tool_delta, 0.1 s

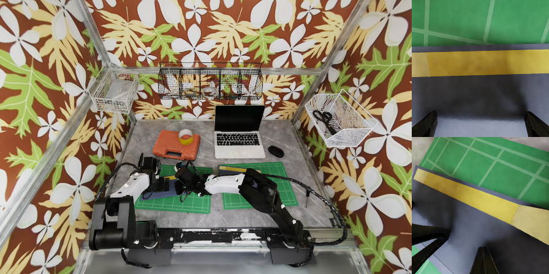R -146 859 363, -59 74 31, 76 39 51, 0. L -247 858 344, 0 98 19, 99 -2 13, 94. Camera 878, 0 78 63, 100 -1 0

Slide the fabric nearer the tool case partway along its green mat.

R515490488498499500500 L485497512503494498501
